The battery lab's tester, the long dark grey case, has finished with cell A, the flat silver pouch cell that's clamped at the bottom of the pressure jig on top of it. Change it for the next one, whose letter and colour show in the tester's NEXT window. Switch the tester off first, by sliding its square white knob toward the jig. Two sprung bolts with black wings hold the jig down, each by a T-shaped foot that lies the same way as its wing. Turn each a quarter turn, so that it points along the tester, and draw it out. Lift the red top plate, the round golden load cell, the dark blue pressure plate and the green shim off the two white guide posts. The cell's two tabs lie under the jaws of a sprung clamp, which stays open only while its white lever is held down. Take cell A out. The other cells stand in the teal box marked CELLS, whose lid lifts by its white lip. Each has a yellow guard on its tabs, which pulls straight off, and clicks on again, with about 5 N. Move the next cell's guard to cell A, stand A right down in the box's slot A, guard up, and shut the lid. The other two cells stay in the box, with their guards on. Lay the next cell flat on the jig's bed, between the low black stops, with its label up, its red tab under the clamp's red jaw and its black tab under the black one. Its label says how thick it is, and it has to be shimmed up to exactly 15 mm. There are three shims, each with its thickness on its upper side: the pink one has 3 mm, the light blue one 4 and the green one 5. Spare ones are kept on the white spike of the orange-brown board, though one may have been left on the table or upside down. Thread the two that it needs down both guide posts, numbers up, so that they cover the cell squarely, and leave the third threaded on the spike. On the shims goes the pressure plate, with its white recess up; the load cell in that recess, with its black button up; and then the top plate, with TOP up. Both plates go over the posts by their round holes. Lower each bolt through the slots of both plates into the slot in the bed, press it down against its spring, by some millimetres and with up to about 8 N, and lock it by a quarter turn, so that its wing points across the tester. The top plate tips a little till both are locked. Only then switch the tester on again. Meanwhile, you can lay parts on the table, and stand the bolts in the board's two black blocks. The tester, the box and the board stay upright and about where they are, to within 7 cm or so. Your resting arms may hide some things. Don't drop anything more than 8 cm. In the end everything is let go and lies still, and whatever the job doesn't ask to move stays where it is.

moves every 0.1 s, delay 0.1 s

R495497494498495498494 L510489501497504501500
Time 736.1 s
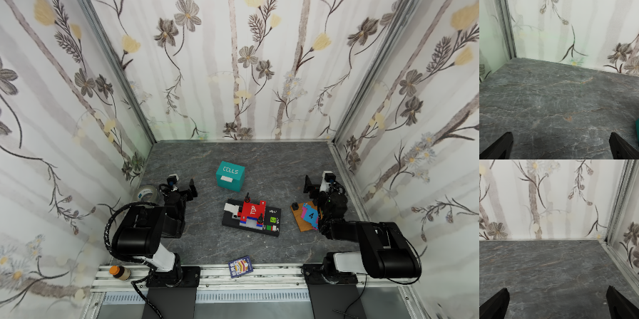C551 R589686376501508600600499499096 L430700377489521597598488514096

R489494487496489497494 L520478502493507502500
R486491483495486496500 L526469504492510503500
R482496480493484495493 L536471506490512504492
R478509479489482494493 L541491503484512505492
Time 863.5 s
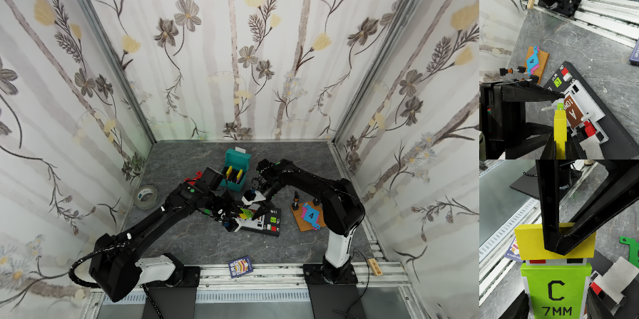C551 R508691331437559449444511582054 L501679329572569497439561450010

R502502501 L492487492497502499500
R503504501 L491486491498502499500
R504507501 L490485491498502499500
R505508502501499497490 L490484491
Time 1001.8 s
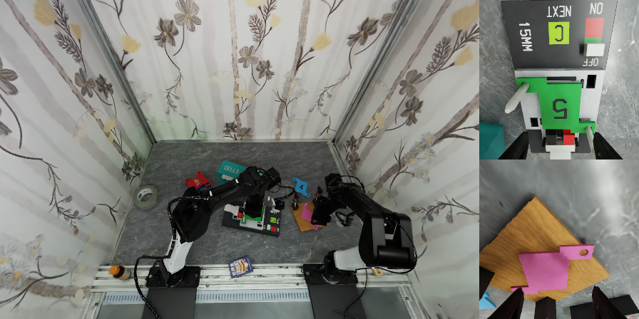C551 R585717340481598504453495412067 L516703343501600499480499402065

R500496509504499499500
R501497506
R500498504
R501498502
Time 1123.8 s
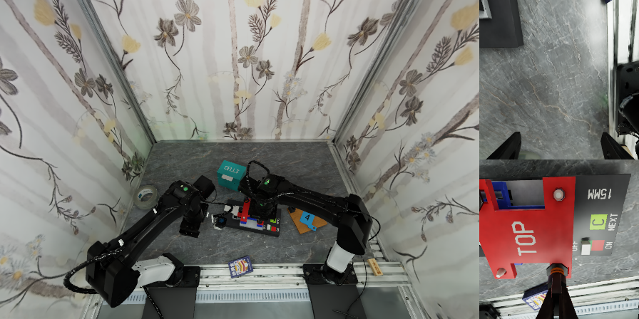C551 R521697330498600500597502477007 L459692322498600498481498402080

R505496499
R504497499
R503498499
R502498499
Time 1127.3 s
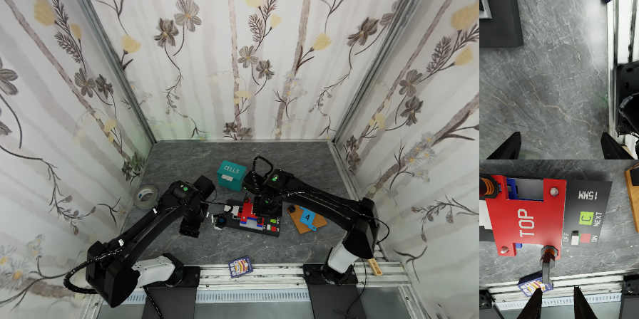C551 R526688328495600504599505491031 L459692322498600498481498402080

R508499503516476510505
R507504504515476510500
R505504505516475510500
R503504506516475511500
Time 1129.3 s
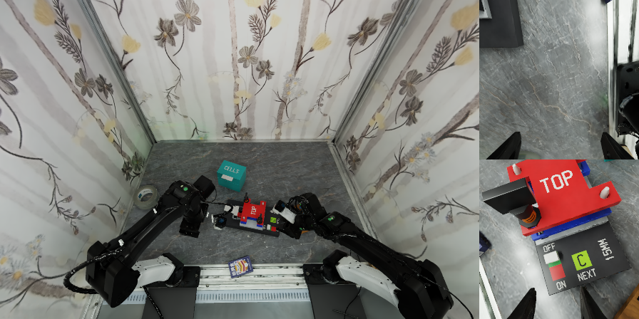C551 R541707327439576521544510589043 L459692322498600498481498402080

R482496501514481512500
R483496500511485511500
R486499501509487510500
R487501500508489509500
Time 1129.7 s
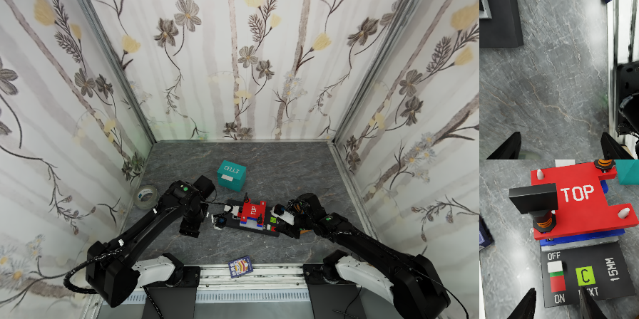C551 R539708328432571518531505595043 L459692322498600498481498402080

R488502500508490509500
R488500500507491509500
R490497500506492508500
R491494500505494507500
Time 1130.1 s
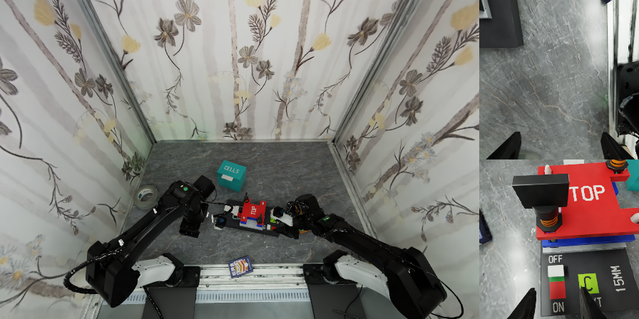C551 R537711328429569517525502597043 L459692322498600498481498402080

R492494499504495507500
R493495498503496506500
R493495498502496506500
R494496498502497505500
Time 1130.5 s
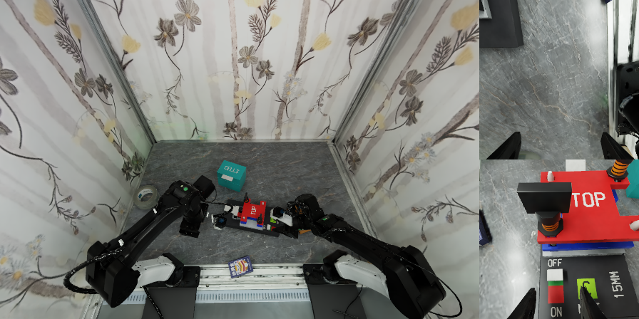C551 R536710328427567516523501597043 L459692322498600498481498402080

R496496499501498504500
R498498499
hold
hold
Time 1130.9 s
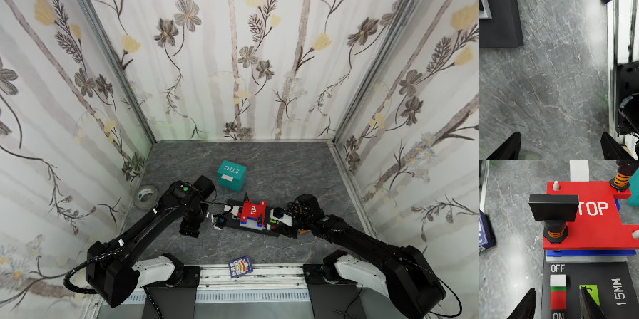C551 R535709328424564516520500598043 L459692322498600498481498402080

hold
hold
R497508502
R494513504500500499500
R492516505
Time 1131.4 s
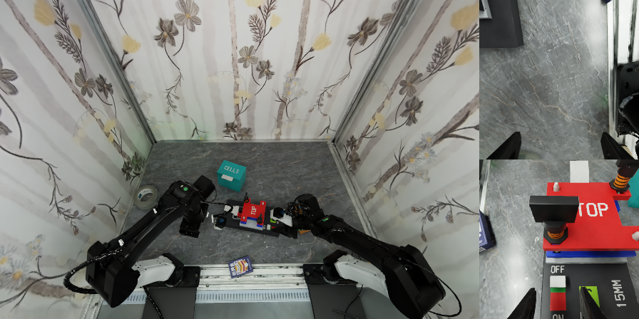C551 R535711328424564515520501598043 L459692322498600498481498402080

R492514506501500500500
R493509506
R494508506
R495505505
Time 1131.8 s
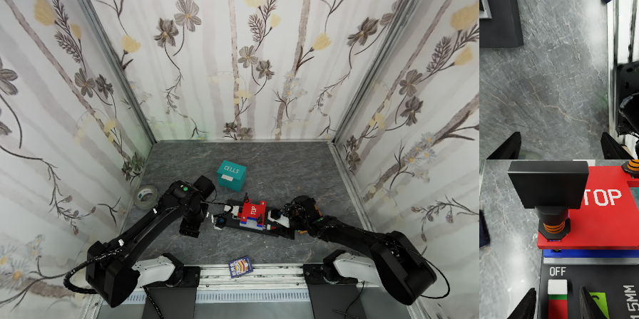C551 R533715328424564514519502598043 L459692322498600498481498402080

R495506504
R496507503
R497509502
R498507502
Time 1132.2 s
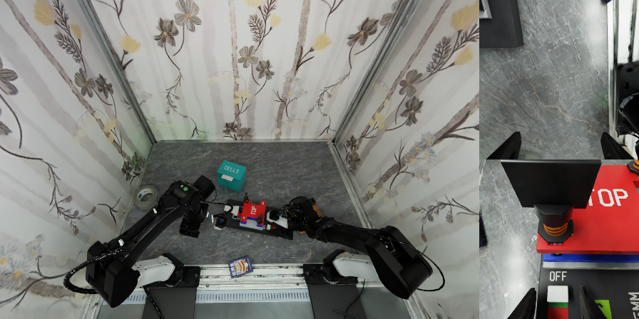C551 R532717328424563514518501598043 L459692322498600498481498402080

R498504503
R499501504
R499502504
R500502503
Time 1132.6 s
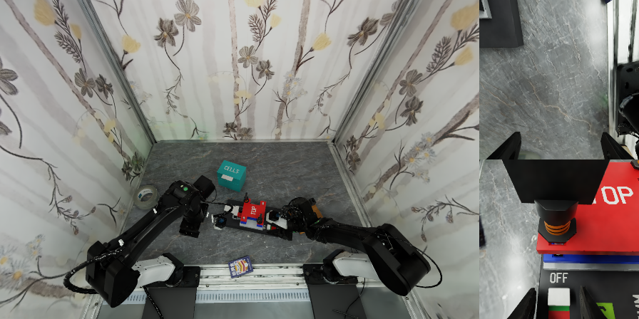C551 R532718328423562514519500598043 L459692322498600498481498402080

R500503503
R500502502
R500501502500501499460
R500500501500500500460
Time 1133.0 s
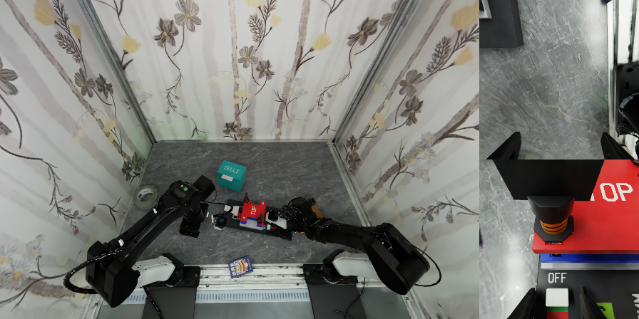C551 R532718329424563515520500598032 L459692322498600498481498402080

R500500501500500500478
R500500500500500500481
R500499501500500500480
R500499501500500500480
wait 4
R505500499
R511500498
R514500496
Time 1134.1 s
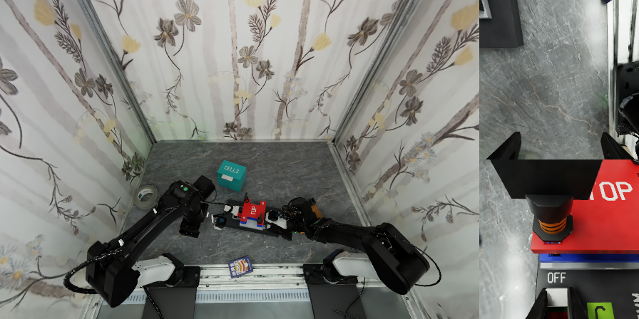C551 R532718329424564515520500598020 L459692322498600498481498402080

R516500495
R514500495
R509500496
R508500497
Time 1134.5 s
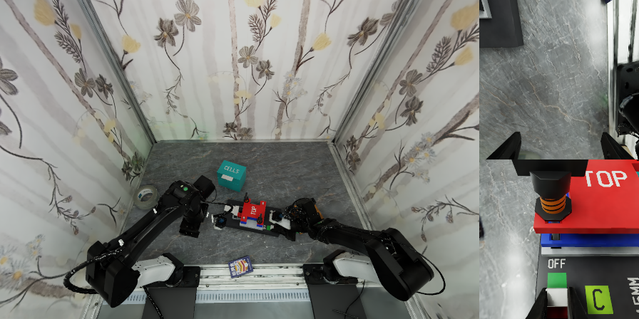C551 R536718328424564515520500598020 L459692322498600498481498402080

R509500497
R511500496
R510501496
R507501496
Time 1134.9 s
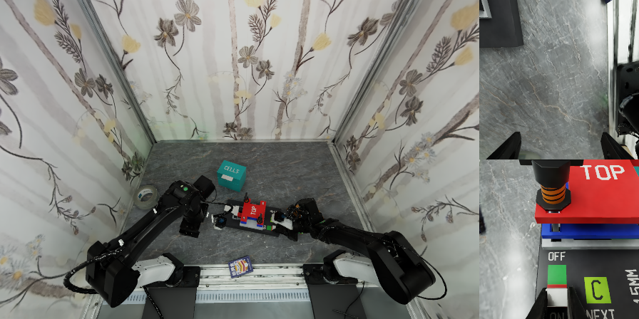C551 R538718328424564515520500598020 L459692322498600498481498402080

R505500497
R504500497
R504500497
R504500497
R504501497
R503500497500500500524
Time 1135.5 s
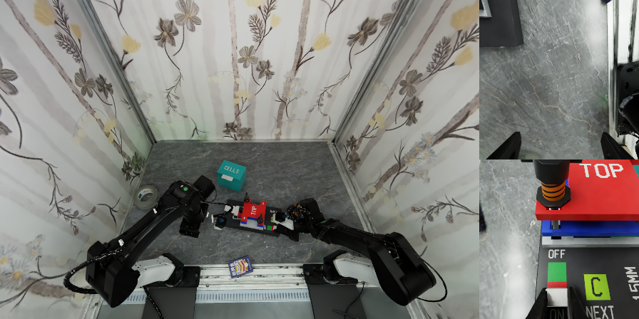C551 R539718327424564515520500598020 L459692322498600498481498402080

R502500497499500500524
R501501497499500500521
R500503496
R499503496
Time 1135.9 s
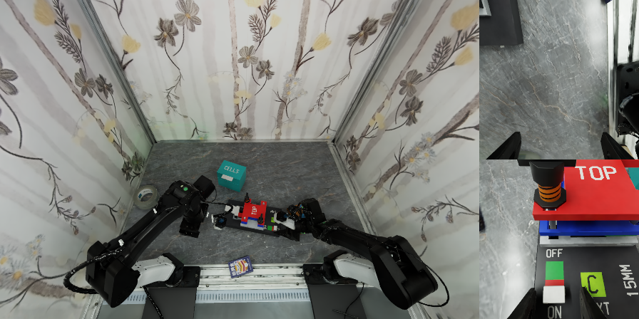C551 R540718328424563516521500598043 L459692322498600498481498402080

R499502497
R499502498
R499501498
hold
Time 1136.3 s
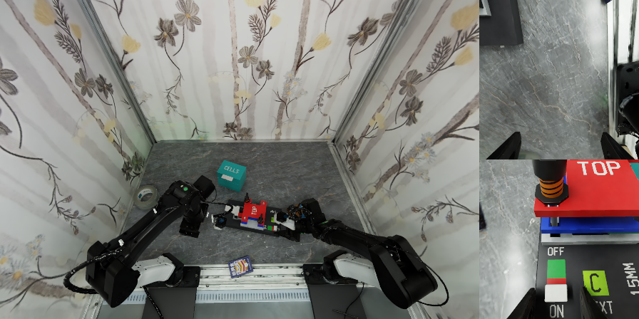C551 R540718327425564516521500598043 L459692322498600498481498402080

hold
hold
R507490498
R514480497
R520471495
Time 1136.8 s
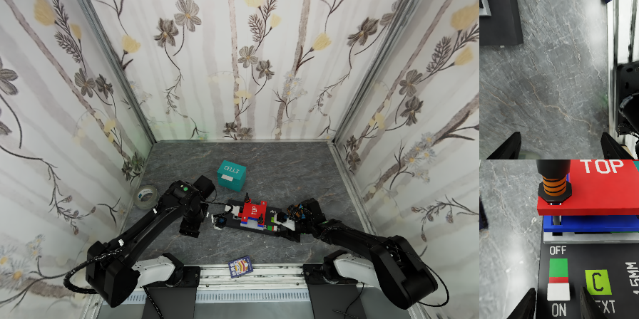C551 R542718326425564515521501598043 L459692322498600498481498402080

R521464496
R513474495500497501500
R506486492498496500500
R500495491497496500500
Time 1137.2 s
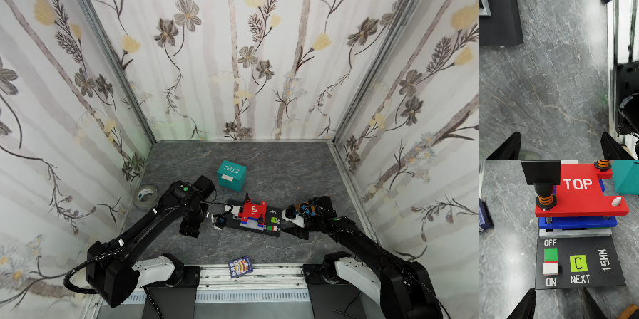C551 R547710326425563518523500597043 L459692322498600498481498402080

R499494496499497500500
R498492501
R498491503
R498492504
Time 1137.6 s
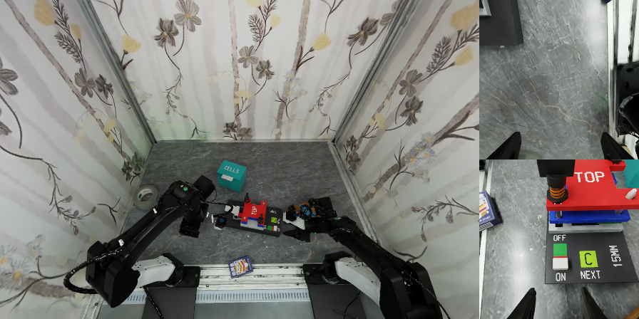C551 R547710325425564515521502598043 L459692322498600498481498402080

R499495502
R500498501
hold
hold
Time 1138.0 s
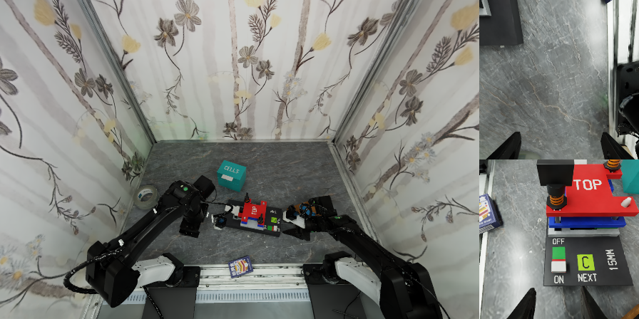C551 R547709325424564515520501598043 L459692322498600498481498402080

hold
hold
hold
hold
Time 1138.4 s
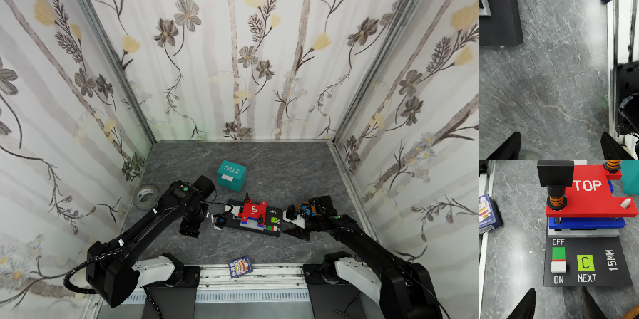C551 R547709325424564515520501598043 L459692322498600498481498402080

hold
hold
hold
hold
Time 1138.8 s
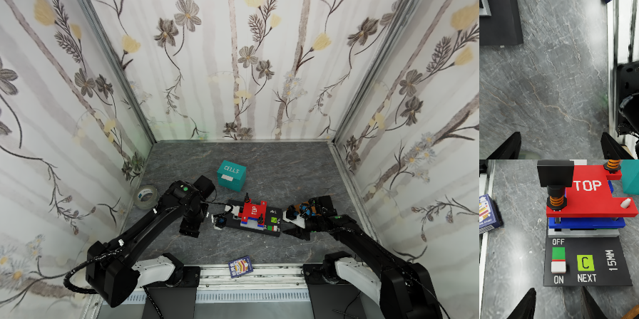C551 R547708325424564515520501598043 L459692322498600498481498402080

hold
hold
hold
hold
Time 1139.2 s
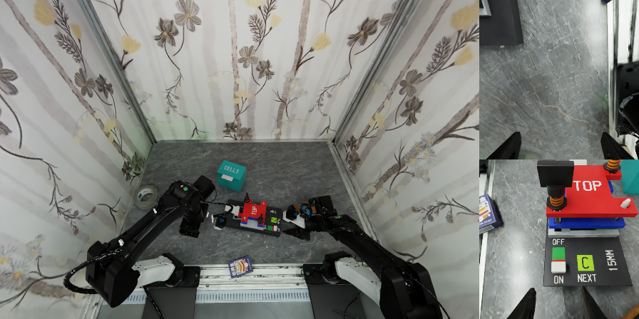C551 R547708325424564515520501598043 L459692322498600498481498402080

done
